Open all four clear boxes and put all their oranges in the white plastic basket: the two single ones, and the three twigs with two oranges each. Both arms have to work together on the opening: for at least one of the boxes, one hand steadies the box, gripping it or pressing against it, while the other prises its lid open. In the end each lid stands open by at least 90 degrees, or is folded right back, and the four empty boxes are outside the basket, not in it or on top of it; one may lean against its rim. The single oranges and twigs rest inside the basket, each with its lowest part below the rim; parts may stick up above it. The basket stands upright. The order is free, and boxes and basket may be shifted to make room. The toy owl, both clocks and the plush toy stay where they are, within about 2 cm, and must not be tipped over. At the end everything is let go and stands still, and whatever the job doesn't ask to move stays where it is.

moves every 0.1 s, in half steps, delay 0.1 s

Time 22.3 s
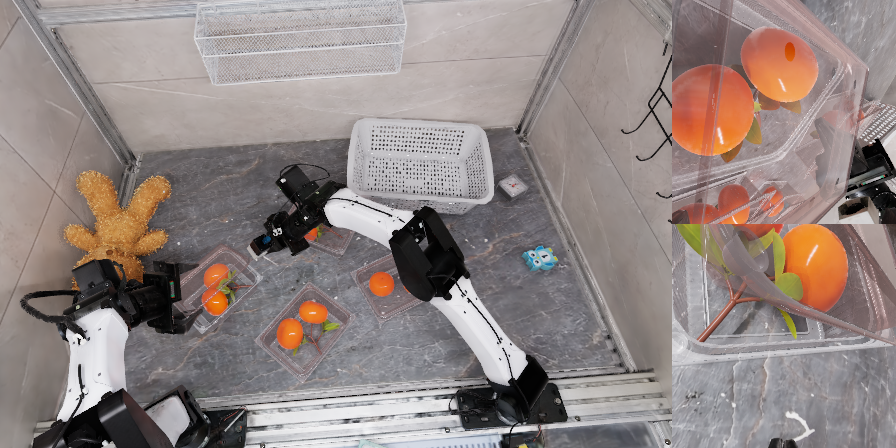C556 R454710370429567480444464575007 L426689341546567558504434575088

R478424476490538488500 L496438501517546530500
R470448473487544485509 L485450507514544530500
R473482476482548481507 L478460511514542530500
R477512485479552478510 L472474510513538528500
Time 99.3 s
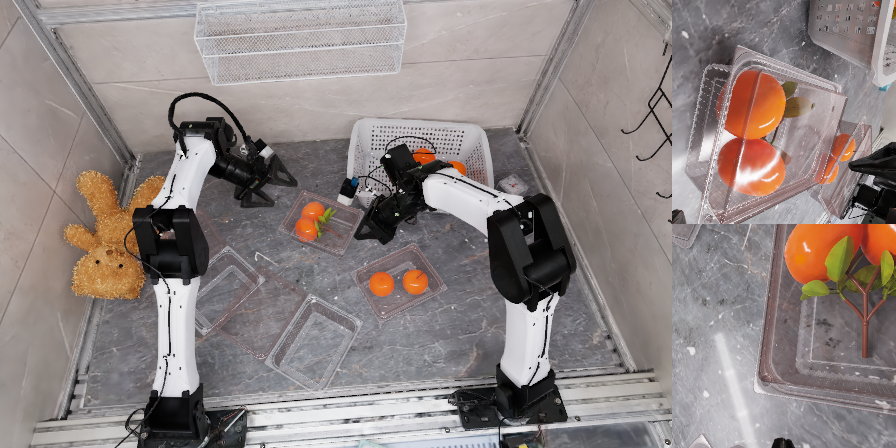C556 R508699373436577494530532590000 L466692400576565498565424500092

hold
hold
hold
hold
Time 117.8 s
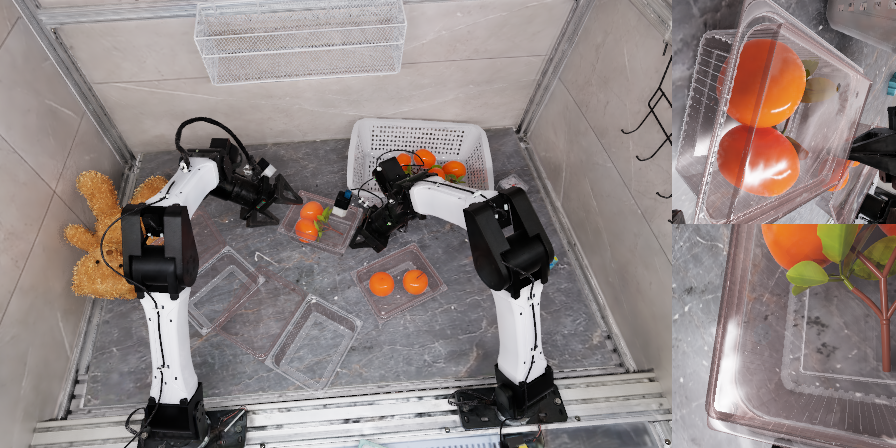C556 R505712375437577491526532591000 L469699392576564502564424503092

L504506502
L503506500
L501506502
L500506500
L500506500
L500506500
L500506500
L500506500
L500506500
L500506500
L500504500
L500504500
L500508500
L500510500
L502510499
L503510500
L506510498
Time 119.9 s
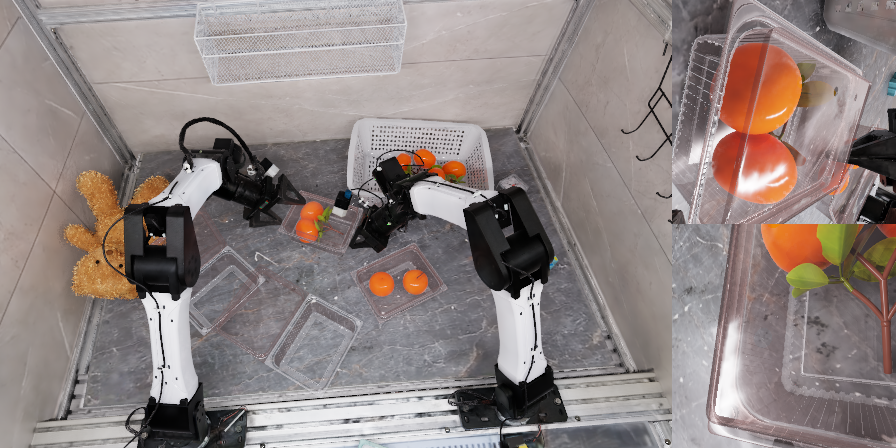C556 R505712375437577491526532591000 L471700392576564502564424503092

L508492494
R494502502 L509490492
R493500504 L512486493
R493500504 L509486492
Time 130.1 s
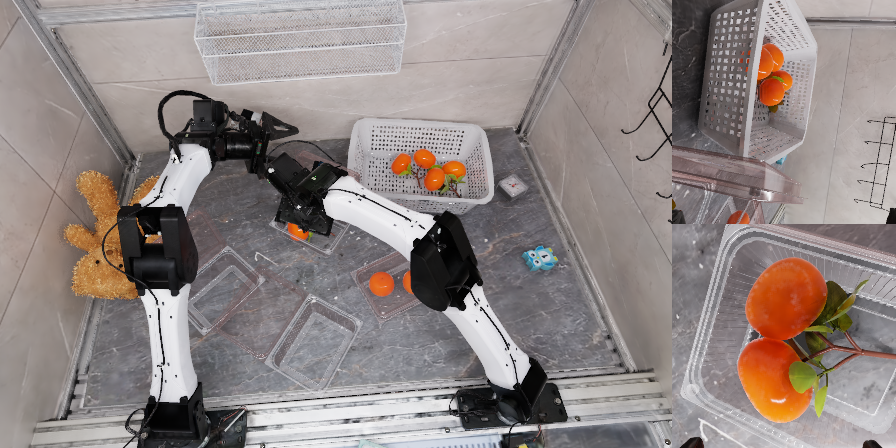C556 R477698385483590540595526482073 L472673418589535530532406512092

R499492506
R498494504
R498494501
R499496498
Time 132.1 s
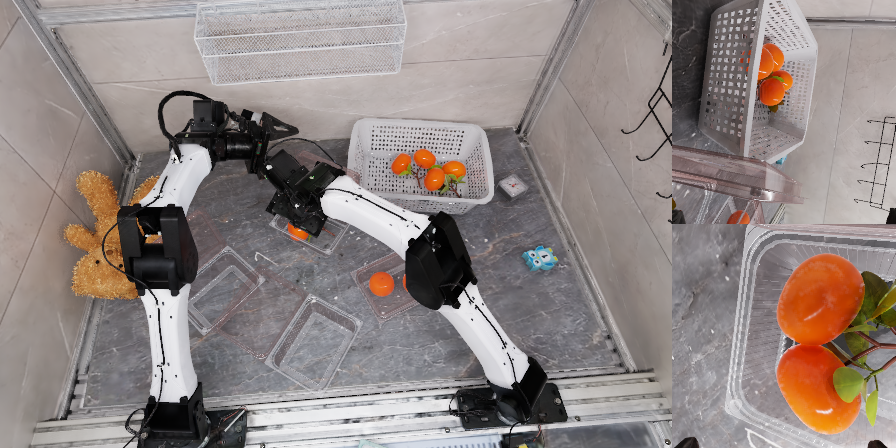C556 R471700388474588539586539468078 L472673418589535530532406512092

R502564512494502502500
R504560507
R508562506
R506556508
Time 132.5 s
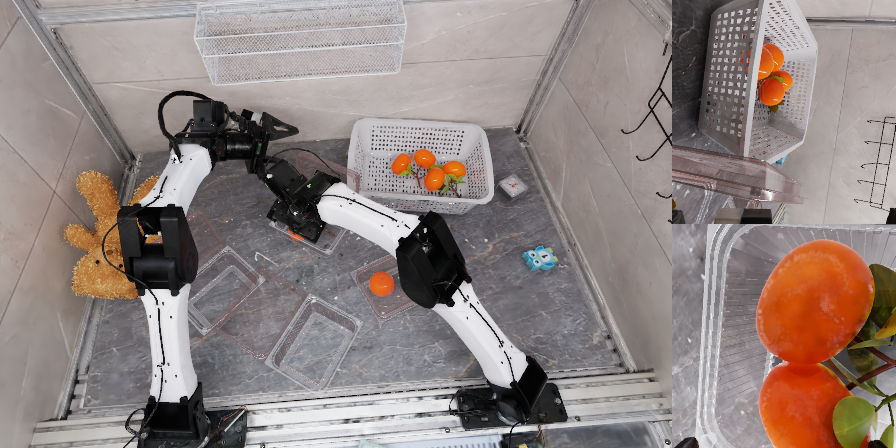C556 R470708389475589538586539467078 L472673418589535530532406512092

R505544509
R505538509
R508536506
R509536505
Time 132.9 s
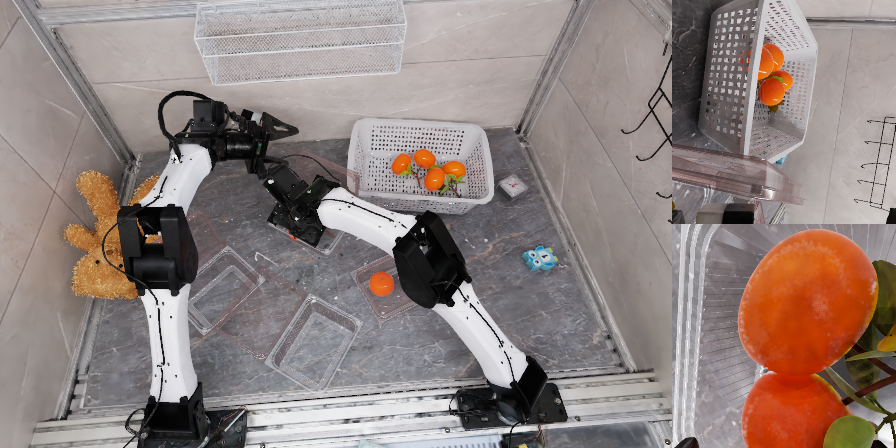C556 R469711389473588539585540467078 L472673418589535530532406512092

R511536504494500499495
R513534503493500498495
R513532503493500498492
R513530503495502497492
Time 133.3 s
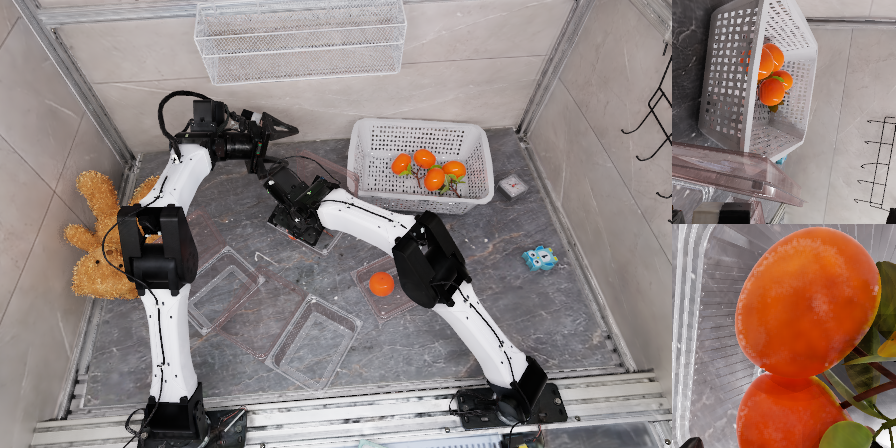C556 R469712389473588539585541467072 L472673418589535530532406512092

R514530504495502497492
R513530503495502497492
R511526501495500497492
R506518498496500498492
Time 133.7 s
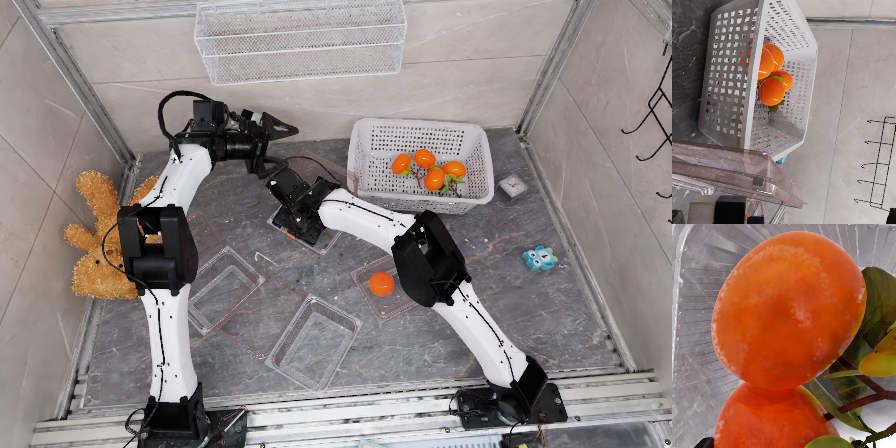C556 R470714390473589538585540466061 L472673418589535530532406512092

R500506497499500498492
R500502497499500498492
R500500497499500498492
R500500497500500500492
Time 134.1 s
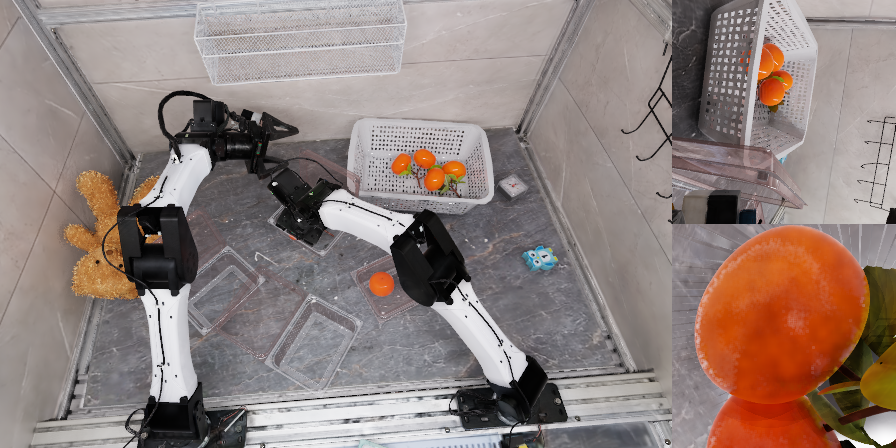C556 R471716390474589537585539465049 L472673418589535530532406512092

R500498497500500500492
R500498497500500500492
R500498497500500500495
R502500499500500500495
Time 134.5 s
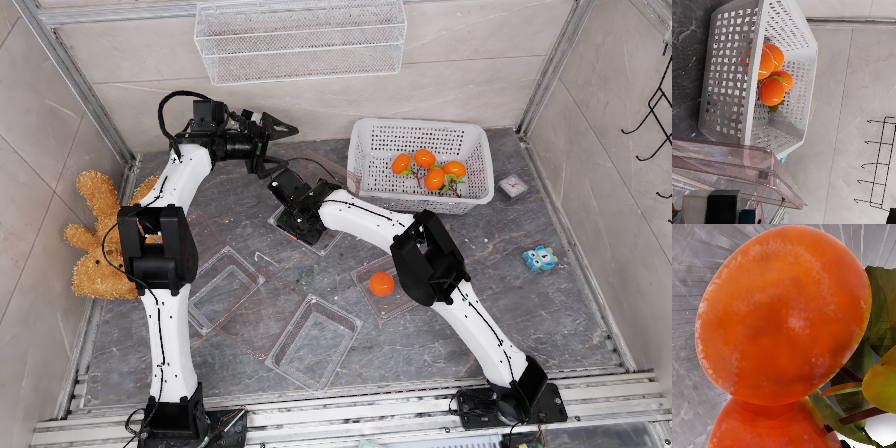C556 R471716390474589537585539465047 L472673418589535530532406512092

R504492502500500500506
R505484506
R508464509
R510444515
R508418516
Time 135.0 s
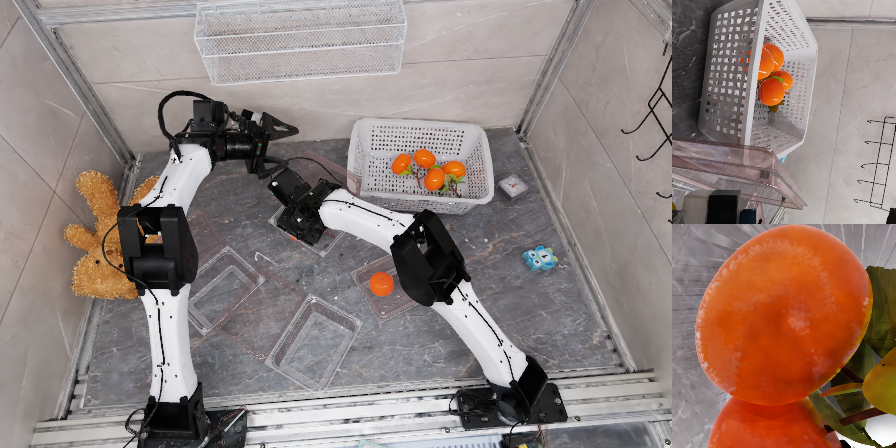C556 R472714390475590535586538465047 L472673418589535530532406512092

R507400518
R506406511
R507420502
R509458495498496494500
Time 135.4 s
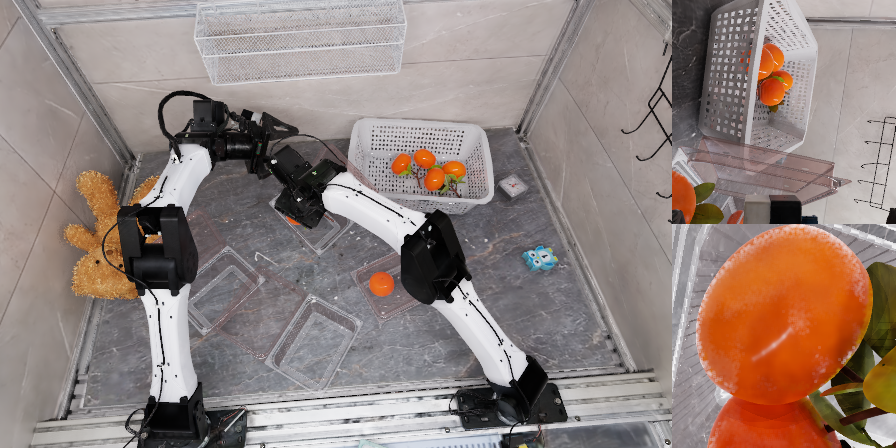C556 R471698393472588539584542465047 L472673418589535530532406512092

R511488494496496493500
R512506493496496493500
R509504498
R503496503
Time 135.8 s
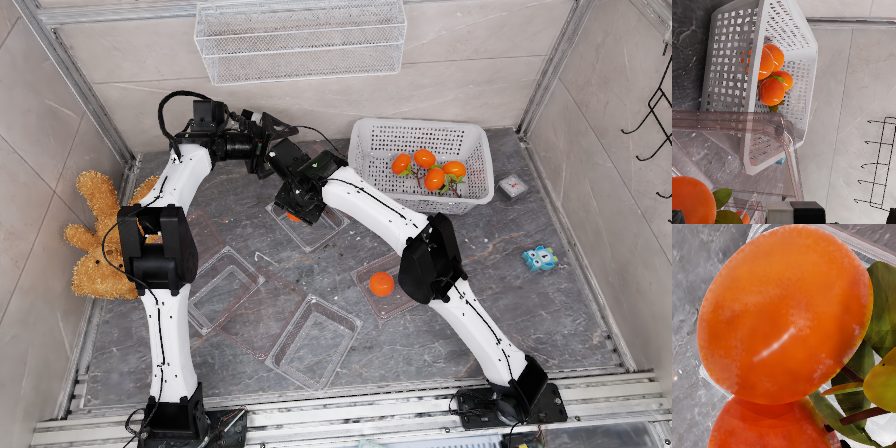C556 R472697392474589536585539464047 L472673418589535530532406512092

R501492504
R501490504
R499490506
R499490506
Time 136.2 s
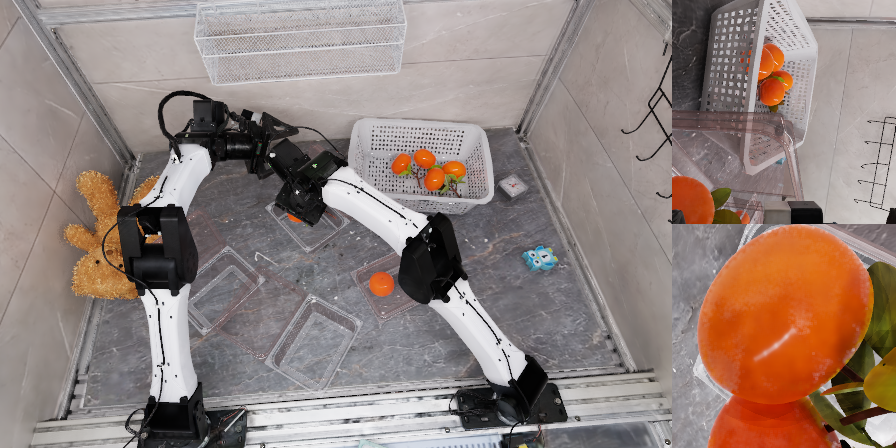C556 R473698392475590536586538465047 L472673418589535530532406512092

R498490504
R497492503
R497494503
R497494503
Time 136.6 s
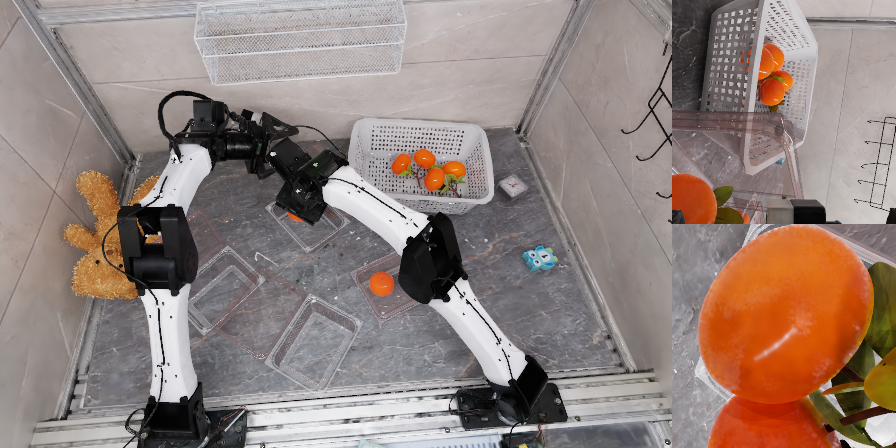C556 R473697392474590536586538466047 L472673418589535530532406512092

R498496501
hold
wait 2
R513478487
R525458477
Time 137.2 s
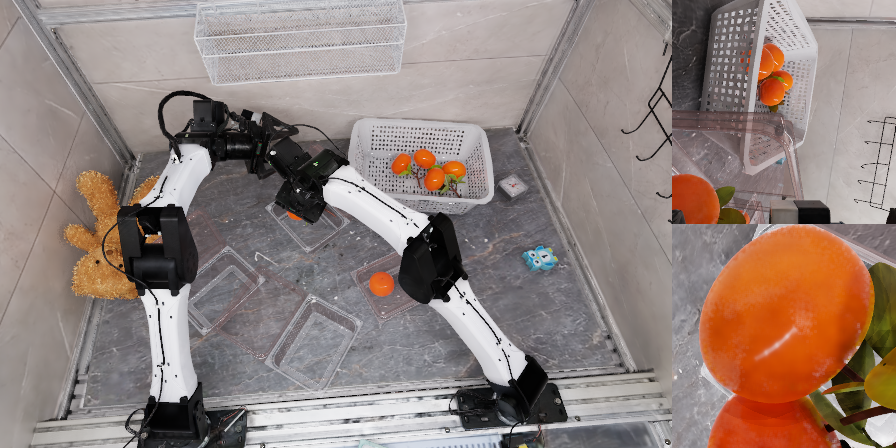C556 R473697392474589536586539466047 L472673418589535530532406512092

R541434461
R545400458505500506500
R539388463508500509500
R539392463509500511500
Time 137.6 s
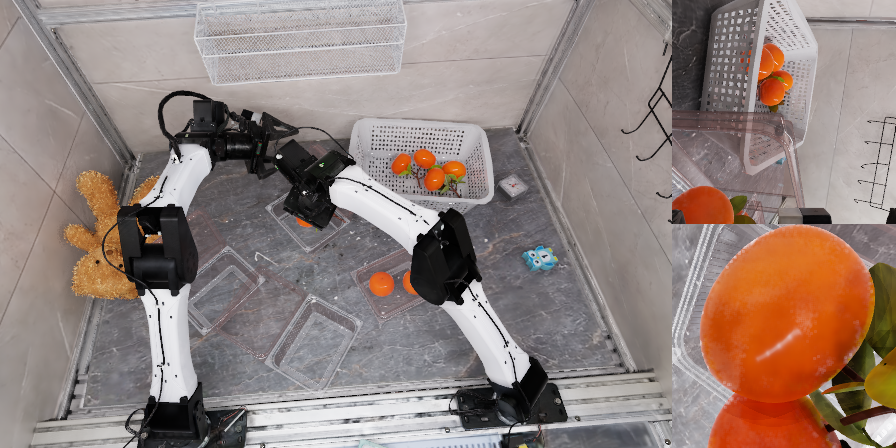C556 R479694386478592533587534465047 L472673418589535530532406512092

R545414458506500508500
R550440454
R554444456
R558440458504498505500
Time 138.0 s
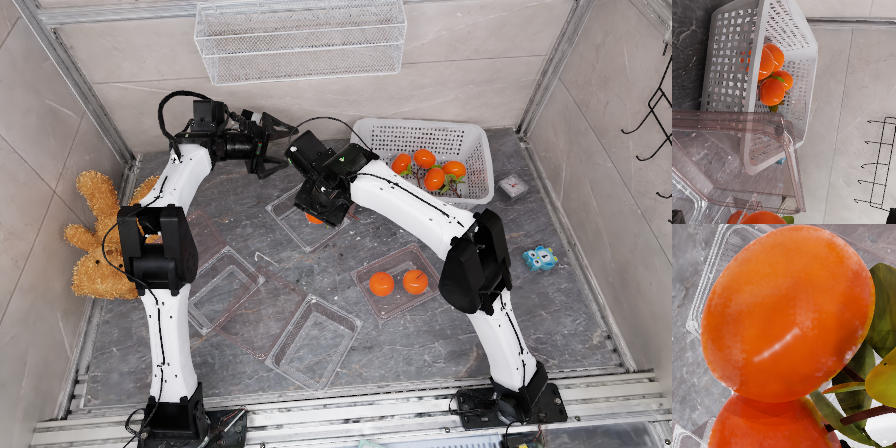C556 R487682379476590535586537465047 L472673418589535530532406512092

R560444459504498505500
R566444467505494506500 L520502489495498504500
R574450473505492506500 L542504479492498506500
R578458475505488503500 L557502472492498509500
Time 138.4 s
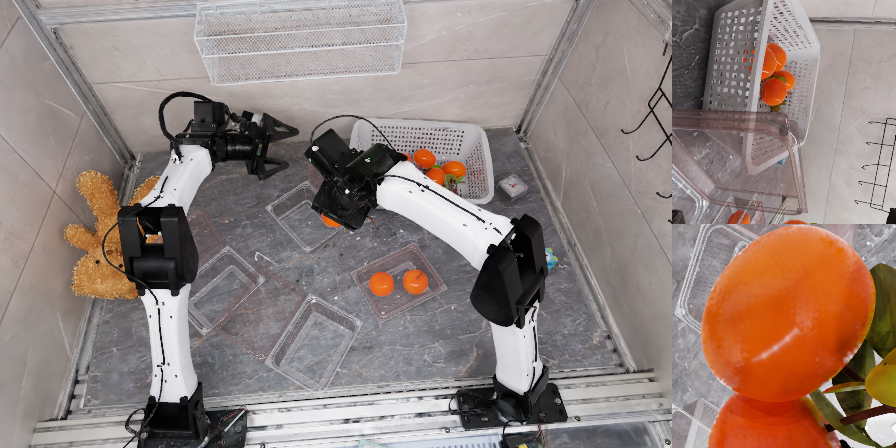C556 R496677374475590535587537466047 L473675417588536529533407515092

R580464494507484505500 L569486461498498510500
R574468509509478505500 L570478459500496510500
R573472520509474505500 L567478458502492512500
R548478515508478504500 L545476479505492509500
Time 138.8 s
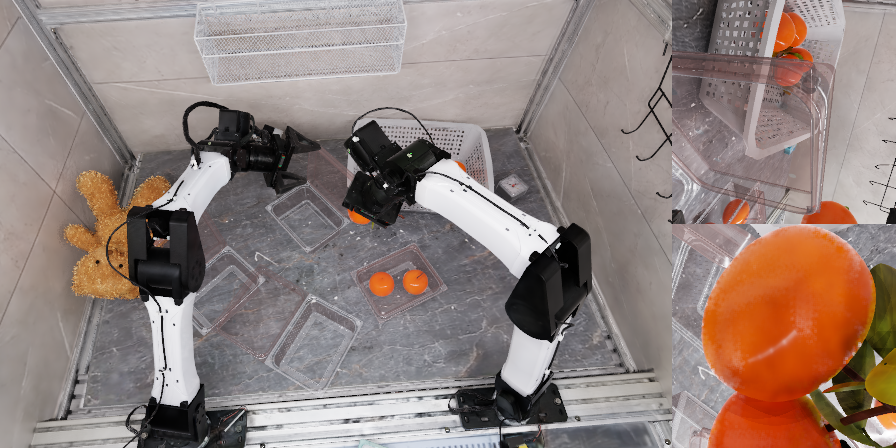C556 R512673375473590534588538471047 L486678408586544525539411522092

R537480524509474505500 L541484477503490510500
R533484537511472507500 L541492471502490509500
R539484551514470507500 L548498458499488511500
R531486542512476505500 L540488470504492507500
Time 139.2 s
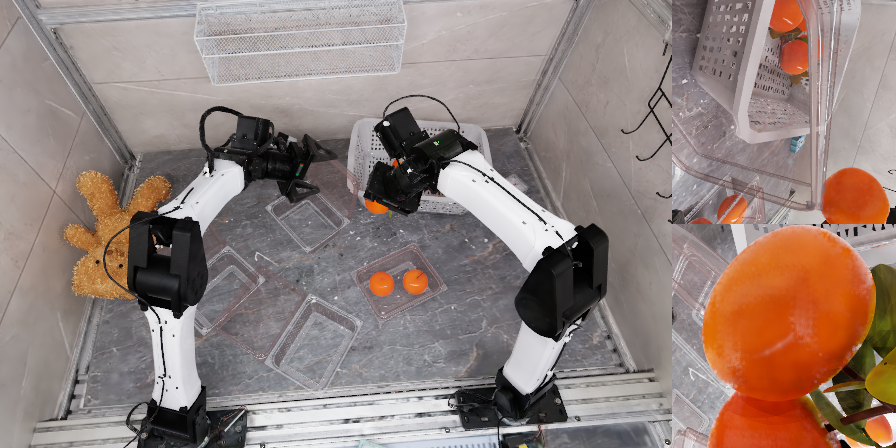C556 R520672381468589534590540481047 L494680400583550525544414527092

R513494551512476505500 L542482469506492508500
R499502562512476505500 L538484464506488508500
R495508579514476507500 L540492451503486510500
R498508564512482505500 L533488465505490506500
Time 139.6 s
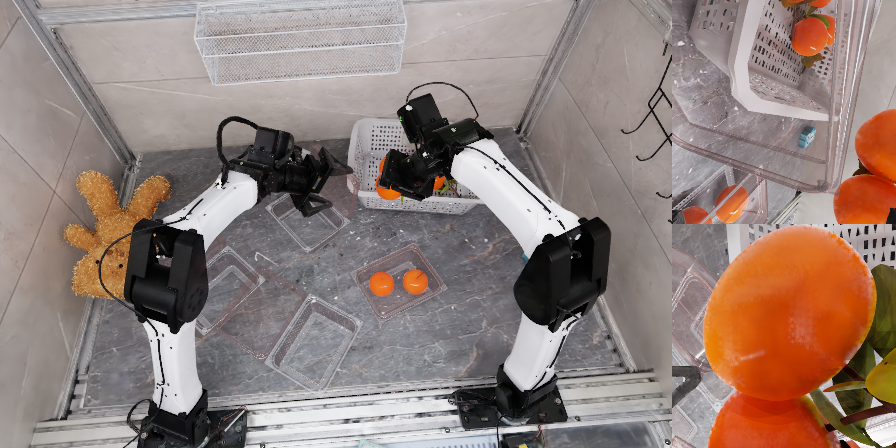C556 R524673391464587534591541490047 L501681391579556525549418529092

R498510564511484504500 L533486465507490505500
R488510567512484505500 L528492462505486506500
R485514582512486505500 L529498448504484507500
R488516561509488505500 L525490464507488505500
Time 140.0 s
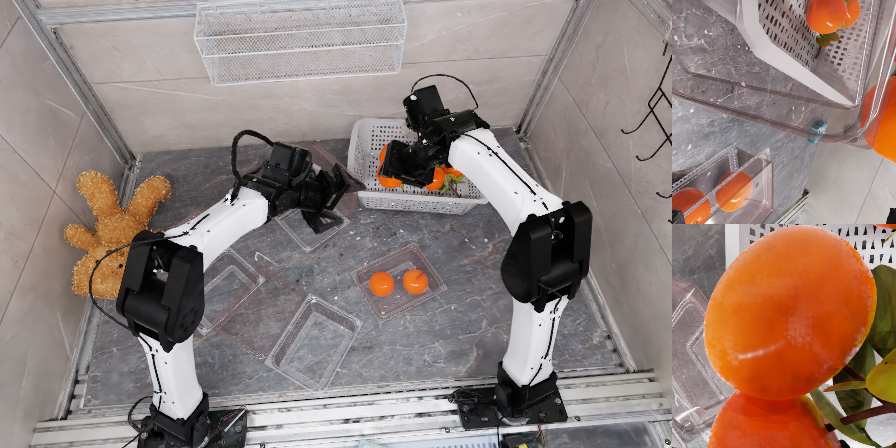C556 R525677401462585535591542497047 L507683381575561526552421532092

R491524559507490505500 L524488463508488504500
R490524560508490506500 L518492459508486504500
R487528575511490507500 L517500445507484505500
R488524559509492505500 L518492459507486502500
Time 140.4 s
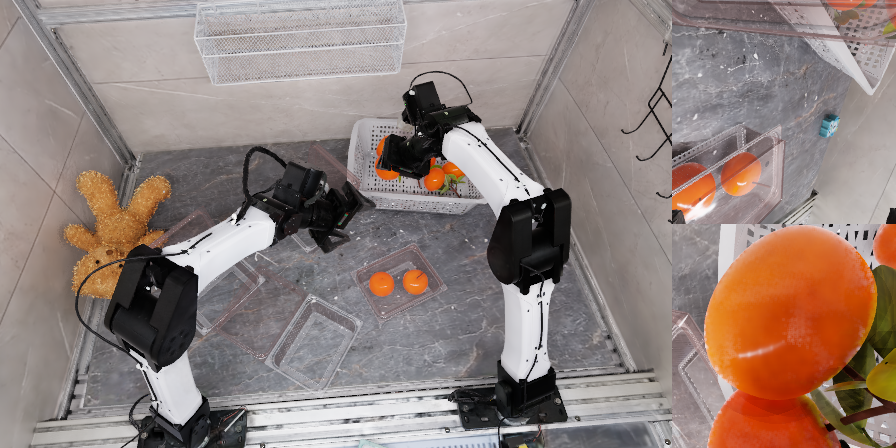C556 R525681410461585536591542499046 L510684372572563528554423534092

R491532552508492504500 L515490462508486501500
R490536547507492505500 L508494460510482502500
R489542556509490505500 L504504442508482504500
R491534546508492506500 L507496458508486501500
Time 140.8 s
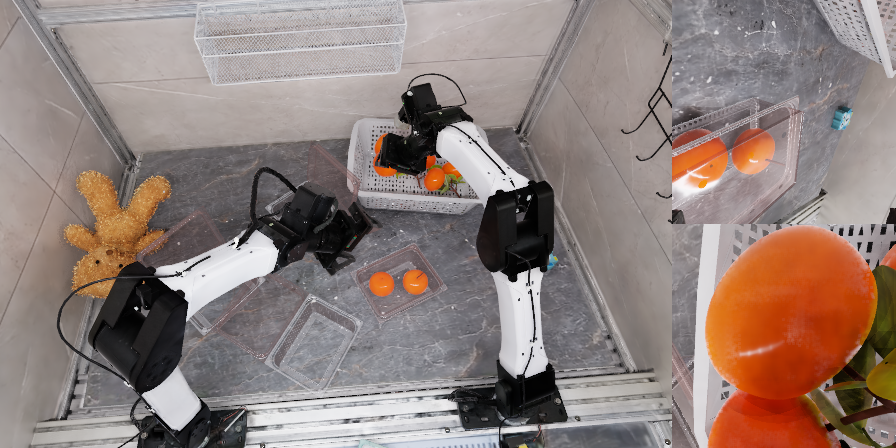C556 R525689418460584536591542502046 L513686361569566531556425536092

R492540535507494505500 L504494463510484500500
R492538528507494505500 L497496461512480498500
R489540527509494505500 L491504451510480500500
R491540520507494505500 L497498461509484498500
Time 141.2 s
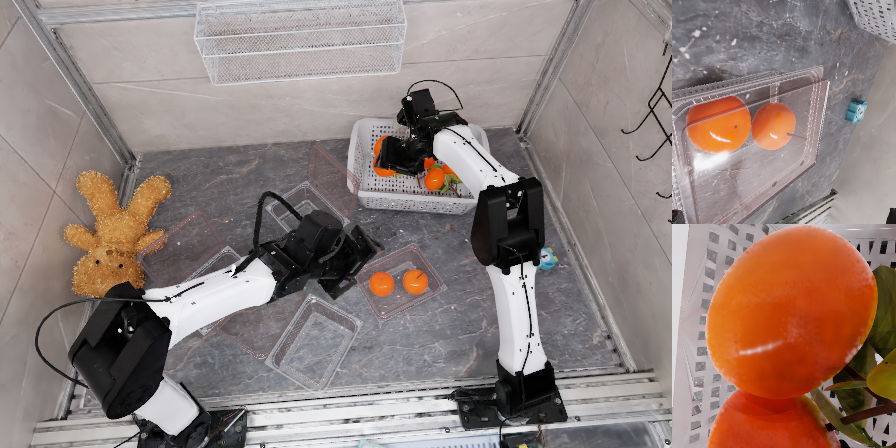C556 R525695423459583537590543505046 L513689349565568534557427537092

R493546514 L495492478512484496500
R493544511 L491494486512482496500
R494538508 L489498480510484497500
R494534505 L493494482509486495500
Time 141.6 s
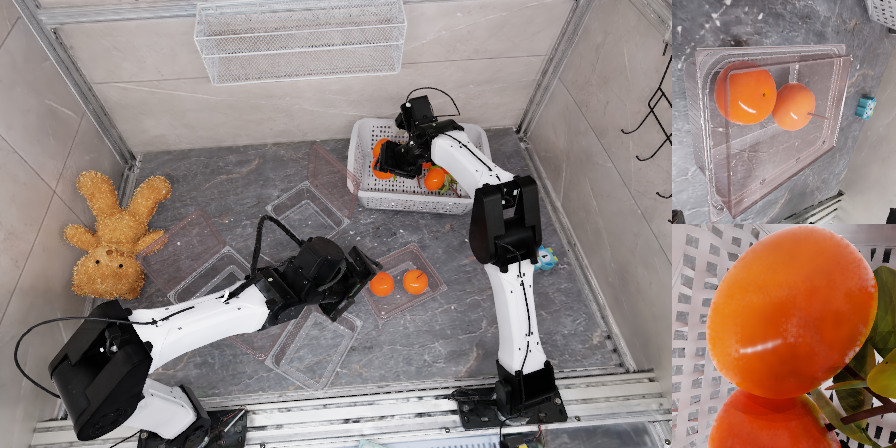C556 R525701425458582538590543506046 L512691341563568538556427538092

R494530502 L496490493509488495500
R494530502 L498488504508490494500
R494532502 L500488513506492495500
R494534499 L501488514506494495500
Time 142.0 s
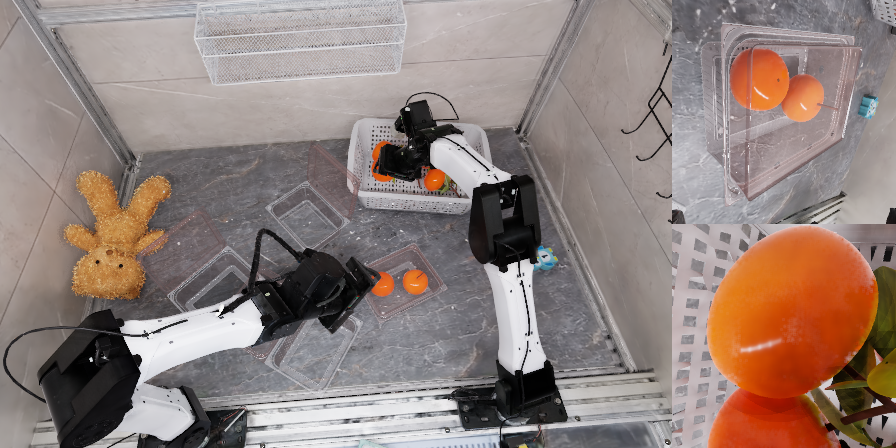C556 R525703425458582539590543507046 L511692337562567541554426539092

R496536498 L501488514507494496500
R496534498 L502488512506494498500
R494530499 L502490512506494498500
R494524499 L502490509505496496500
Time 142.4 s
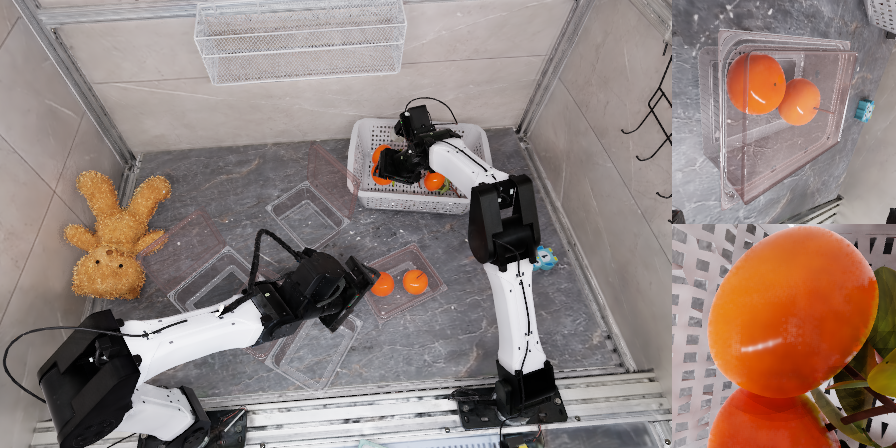C556 R525706425458582538590543507046 L511692338562566542554425539092

R494520499 L502492506
R494516499 L503494503
R495516497
R495516497
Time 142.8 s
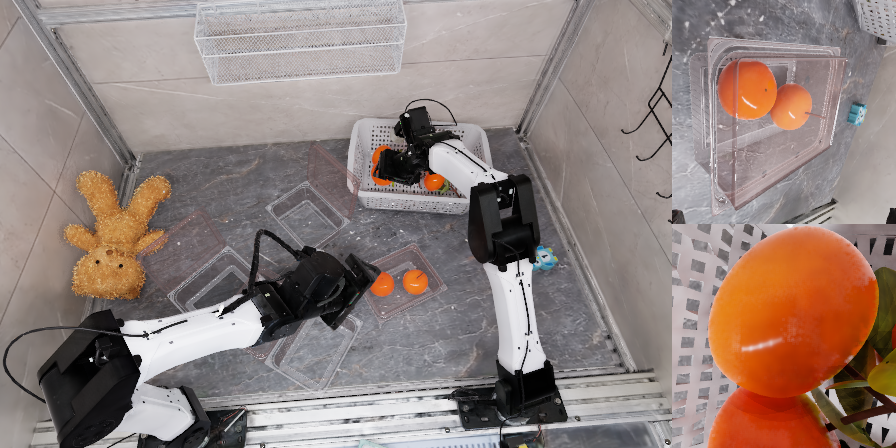C556 R525707425458582539590543507046 L511691339562565544552424538092

R495516497
R496514498
R499510498
R499504498
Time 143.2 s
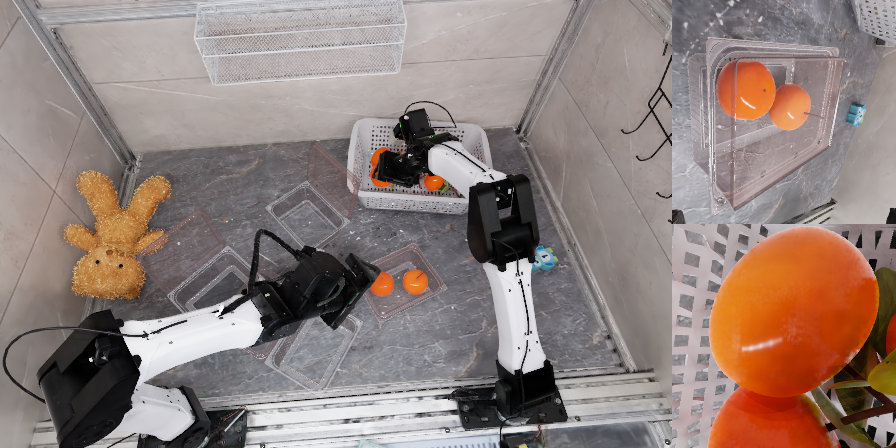C556 R525709425456582538589544508046 L511690339562564545552424538092

hold
hold
hold
R500498500500500500514
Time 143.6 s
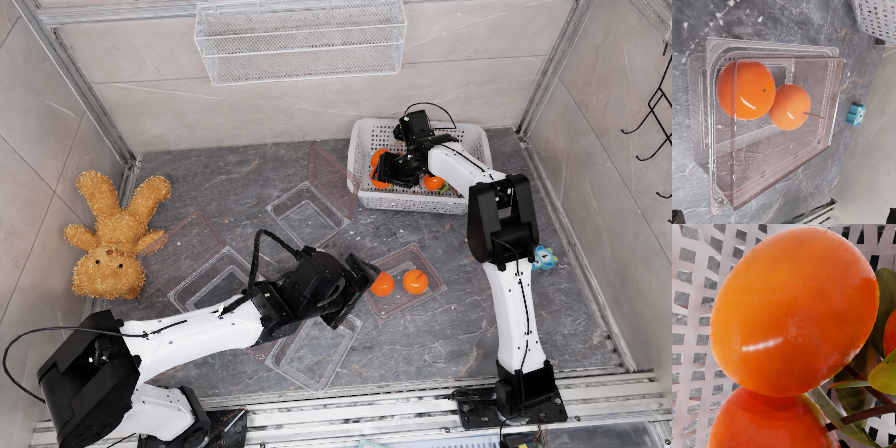C556 R525709425456582538589544508046 L511690339562564545552424538092

R500498500500500500506
R500496500500500500515
R500496500500500500510
R500496500500500500516
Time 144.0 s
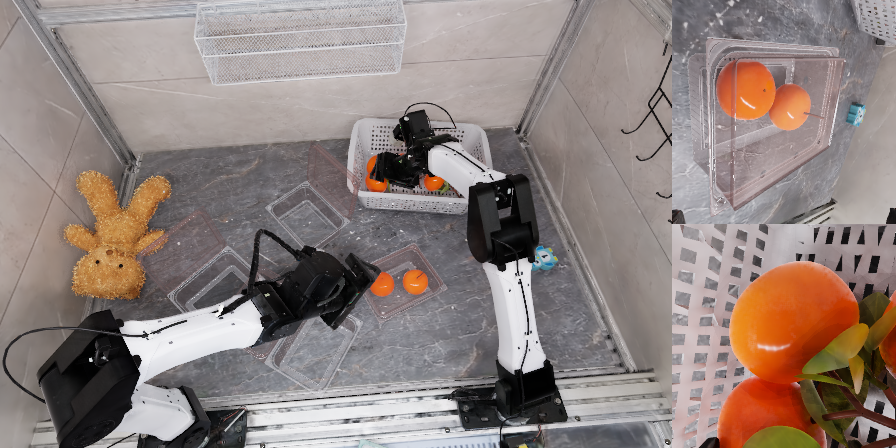C556 R524709425456582538589544508065 L511690339562564545552424538092

R500496500500500500509
R500466500500500500505
R502436499
R500434500
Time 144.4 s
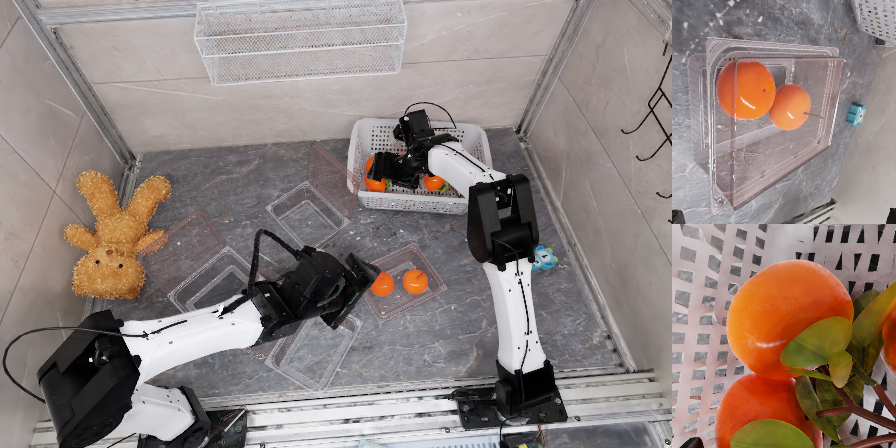C556 R525708425456582537589544508074 L511690339562564545552424538092

R502418499
R505410491
R504408489
R514408473497498497500
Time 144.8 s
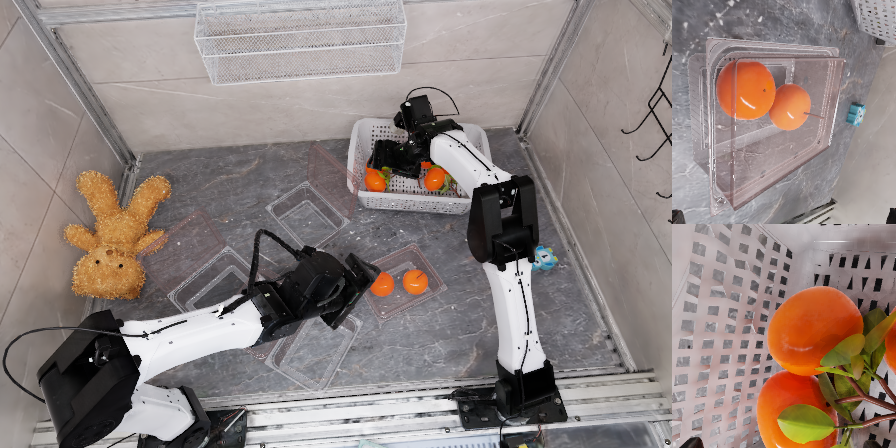C556 R524698426456581538589545508074 L511690339562564545552424538092

R526416453493496495500
R536416437492496494500
R541406427495494494495
R542400422499492496495
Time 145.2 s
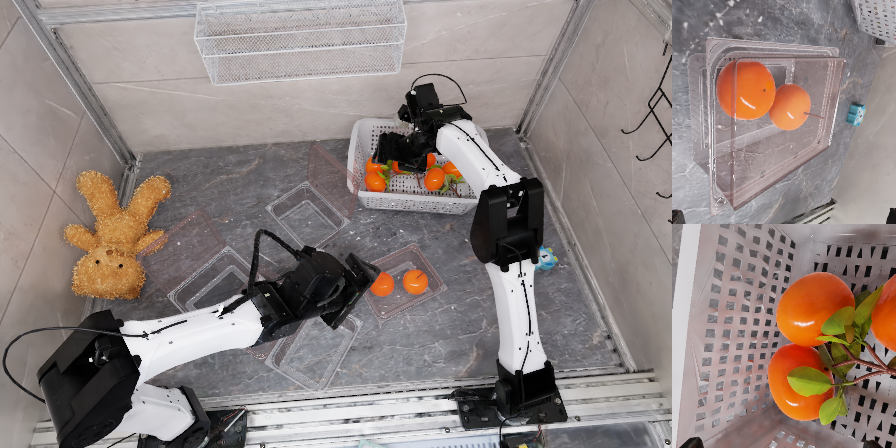C556 R527691422457584534590543507073 L511690339562564545552424538092

R542412412496490495494
R544440405492488494492
R546464401489484493492
R547480400486484493494
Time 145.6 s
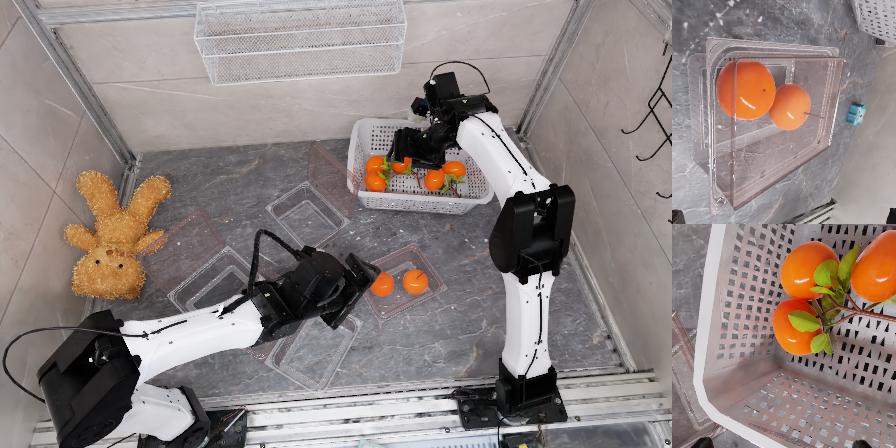C556 R534680411458585531591541511063 L511690339562564545552424538092

R545492404486480493492
R542498406486478493492
R541504405486474493492
R538512404486474496492
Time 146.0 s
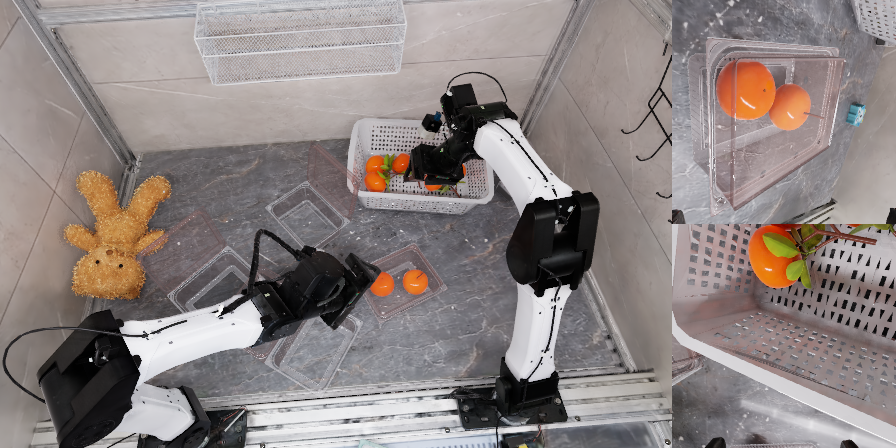C556 R541682398459589520591538515052 L511690339562564545552424538092

R535516404485472497492
R534520405484472500492
R529520406484472503492
R528522405483470504492
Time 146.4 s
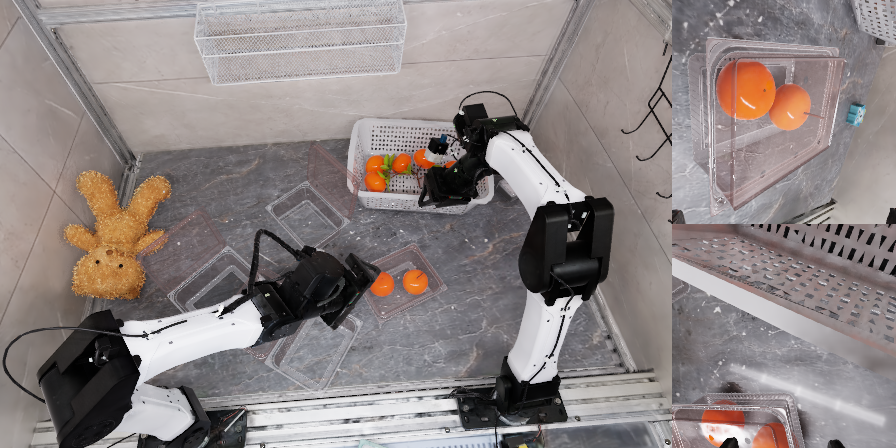C556 R549689384460591505589538523039 L511690339562564545552424538092

R525520404484470505492
R522520404484470508492
R519516407485472510492
R514510416486476509492
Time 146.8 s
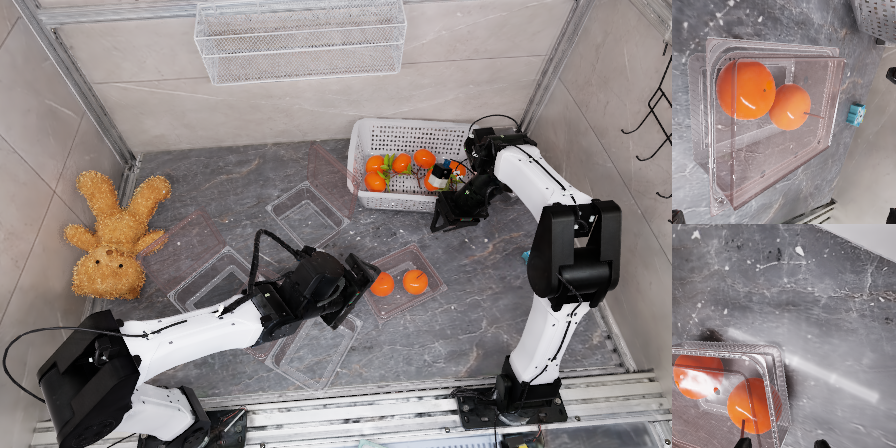C556 R553695374458591493586542530029 L511690339562564545552424538092

R509502426489478509492
R503492446494484508492
R502488449494488508492 L499504498
R502488452492490509492 L496506498
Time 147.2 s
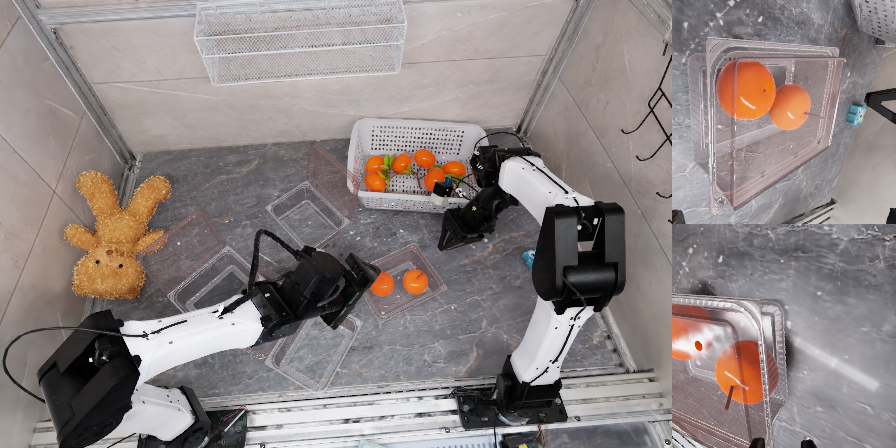C556 R555699366457589485581546537015 L511691339562565545552424538092

R502488449491492508493 L496504498
R500488453491492508495 L500500500
R500486456492494506495 L501496502
R500484456492494506495 L501498502
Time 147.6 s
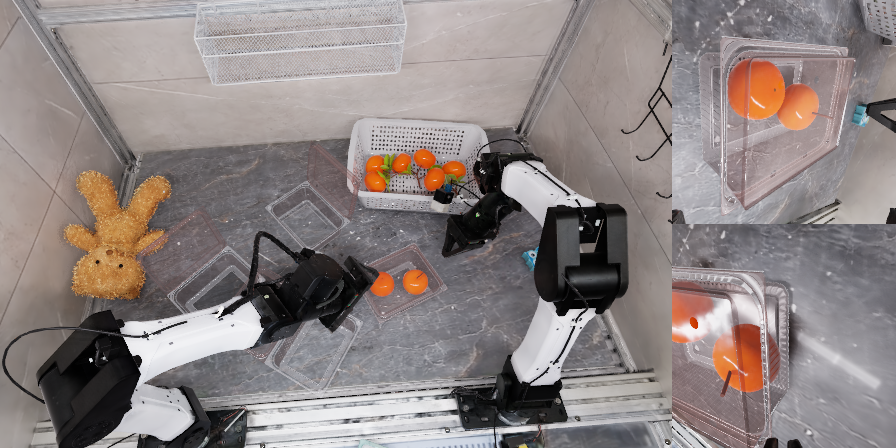C556 R556701362455588482579548538004 L510692338561566544553424539092

R500484456491494505500
R500486456489494506500 L503496503
R500484462491496505500 L503494503
R498484466491498505500 L504492505
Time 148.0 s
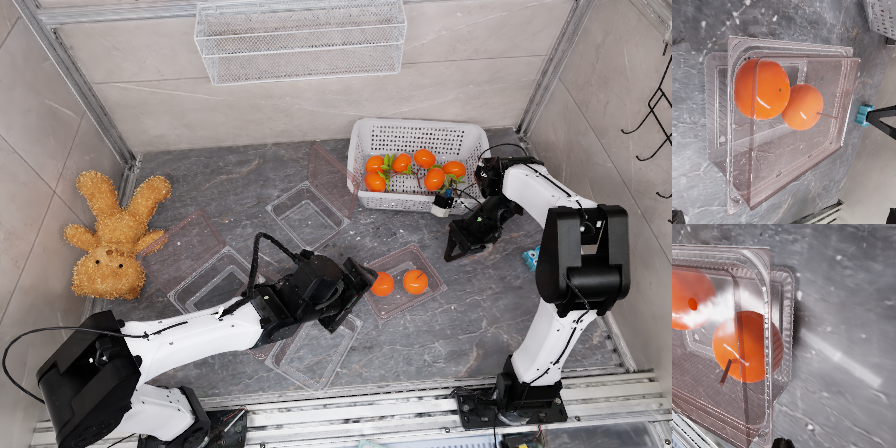C556 R557702359455587479577550540000 L510693338561566544553425539092

R496480470493500504500 L504492505
R497480471493500504500 L505490506
R497480471493500504500 L504492505
R496480473493500504500 L503494503
